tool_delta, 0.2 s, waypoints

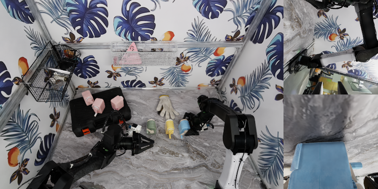R 263 821 472, -57 82 -6, 3 -5 -100, 92. L 42 674 305, 99 12 4, 11 -97 24, 21. Camera 872, 0 74 67, 100 0 0

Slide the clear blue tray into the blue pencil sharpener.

R492495488503501498501 L500501500500500500499
